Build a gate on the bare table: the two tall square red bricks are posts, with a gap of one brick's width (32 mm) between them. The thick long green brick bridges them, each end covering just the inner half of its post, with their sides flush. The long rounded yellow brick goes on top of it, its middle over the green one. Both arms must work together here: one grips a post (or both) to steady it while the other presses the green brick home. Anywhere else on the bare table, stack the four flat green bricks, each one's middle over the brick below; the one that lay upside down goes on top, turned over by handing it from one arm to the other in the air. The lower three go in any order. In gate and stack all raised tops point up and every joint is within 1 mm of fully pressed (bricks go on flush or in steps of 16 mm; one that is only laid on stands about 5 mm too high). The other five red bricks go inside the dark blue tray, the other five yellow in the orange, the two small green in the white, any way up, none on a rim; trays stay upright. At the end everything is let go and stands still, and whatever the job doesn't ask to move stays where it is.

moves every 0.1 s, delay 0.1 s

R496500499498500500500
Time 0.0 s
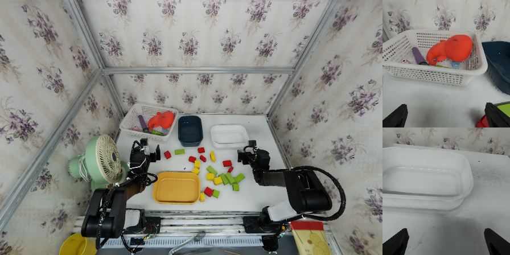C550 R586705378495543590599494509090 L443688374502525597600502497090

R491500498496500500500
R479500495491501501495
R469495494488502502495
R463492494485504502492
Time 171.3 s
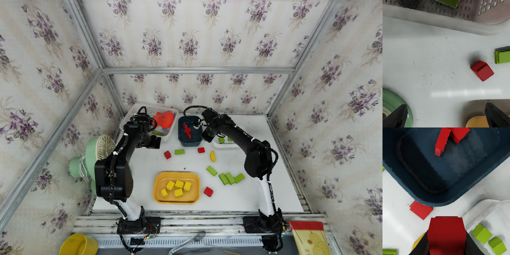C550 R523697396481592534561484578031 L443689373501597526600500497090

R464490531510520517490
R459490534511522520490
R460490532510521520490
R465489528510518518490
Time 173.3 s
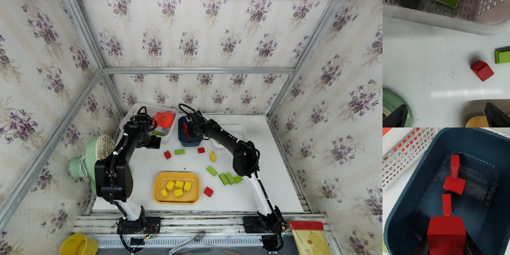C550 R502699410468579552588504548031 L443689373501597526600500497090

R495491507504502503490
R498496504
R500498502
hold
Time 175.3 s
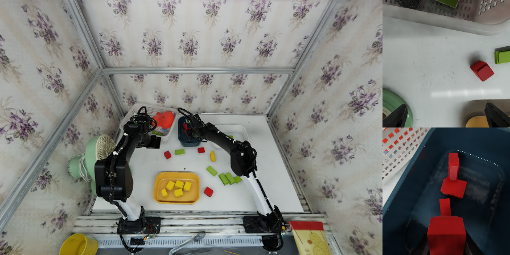C550 R501707411470579554589502546031 L443689373501597526600500497090

R499510501
R500511500
R500512500
R500514499
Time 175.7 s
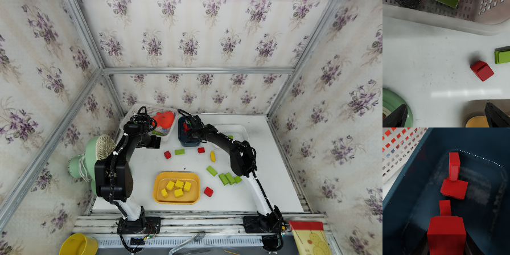C550 R500709411470578555589502546031 L443689373501597526600500497090

R500513499
R500510499
R501507499
R501506499
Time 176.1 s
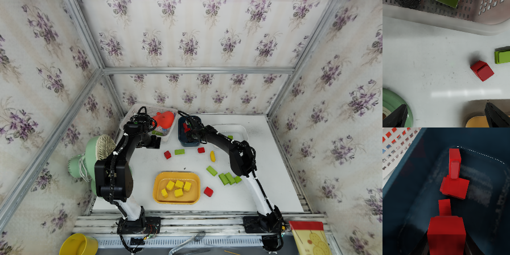C550 R500711411470578555589502546031 L443689373501597526600500497090

R501506499
R501505499
R500504499
R500504499
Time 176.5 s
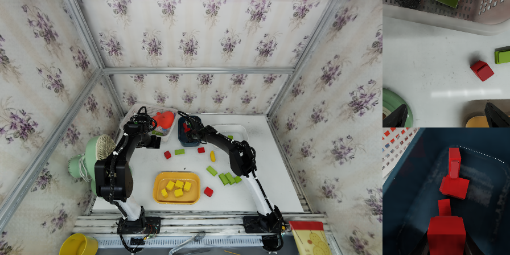C550 R501712412470578555589502545031 L443689373501597526600500497090

R500503499
hold
hold
hold
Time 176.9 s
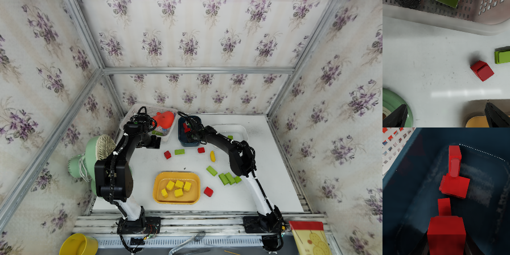C550 R501712411471578555589502545031 L443689373501597526600500497090

R500500499499500499514
R500500499499500499513
R500500499500500499511
hold
hold
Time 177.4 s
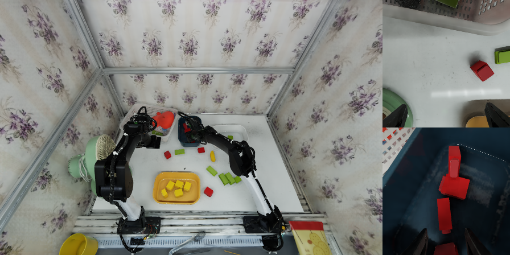C550 R501713411471578555589501545043 L443689373501597526600500497090

hold
R500496499
R500493499
R500483499
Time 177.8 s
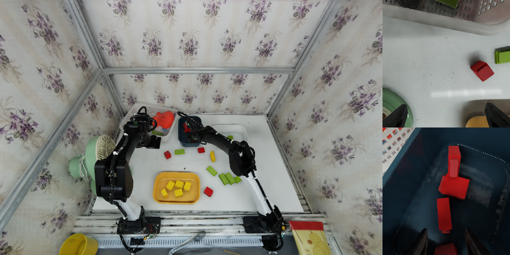C550 R501712411472579554589501545043 L443689373501597526600500497090

R501473499499500500500
R507458492496503500500
R514448484492506499500
R523456472488508497510
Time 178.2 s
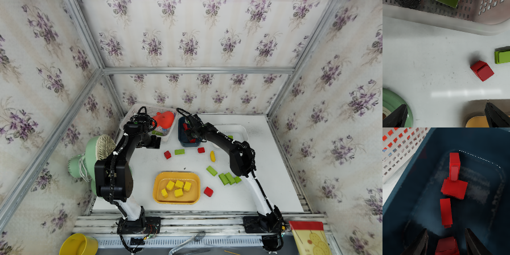C550 R501705410473581552589501545043 L443689373501597526600500497090

R529462463486510496510
R533470457484512496506
R526472468489510498500
R525482470491510498508
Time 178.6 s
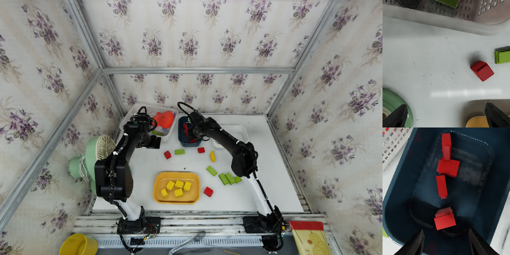C550 R508699400482589541593502538052 L443689373501597526600500497090

R525494470491511498508
R525501468490511497500
R518496478494509499500
R514493485496509501500
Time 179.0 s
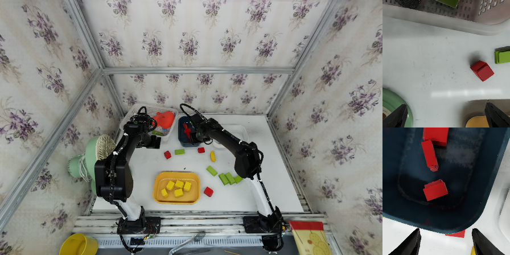C550 R514704391490595531595500531060 L443689373501597526600500497090

R512491488498508501500
R512491489498508501500
R511490490499507501500
R509489492500506501500
